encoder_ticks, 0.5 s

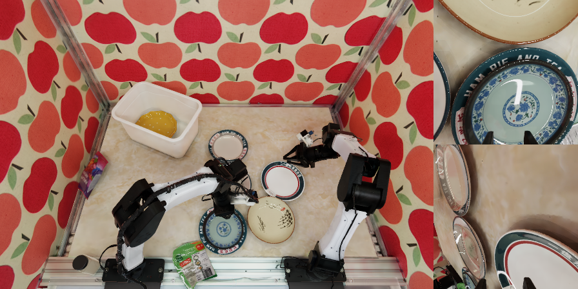R joints -12 118 83 -55 -48 -3, 396 -263 81, 15 72 -67, -10 -66 -74, 32. L joints -52 109 81 -60 18 30, 176 -9 80, -23 -20 -95, -96 -10 26, 27. Camera -86 37 946, 54 -1 -84, 0 -100 1
1909,3394,2988,1419,1501,2009,32,1455,3290,2967,1360,2250,2392,27

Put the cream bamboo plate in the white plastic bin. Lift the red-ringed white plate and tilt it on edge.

1747,3465,3000,1195,1490,1679,32,1332,3230,2924,1437,2135,2375,33
